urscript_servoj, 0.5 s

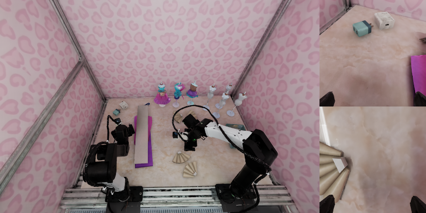R joints 38 99 67 -44 -9 -44, 266 -66 65, 8 26 -96, 99 -13 4, 90. L joints 2 90 24 38 -13 -11, 385 358 74, 84 26 -47, 34 -94 8, 93. Camera -105 90 878, 64 1 -77, -2 -100 -2
servoj([0.6605, 1.7282, 1.1633, -0.7749, -0.1549, -0.7644]) # right
rq_move(10) # right
servoj([0.0428, 1.5704, 0.4205, 0.6682, -0.2262, -0.2006]) # left
rq_move(0) # left

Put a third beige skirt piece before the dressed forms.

servoj([0.7761, 1.6982, 1.1615, -0.8892, -0.1941, -0.9353]) # right
rq_move(9) # right
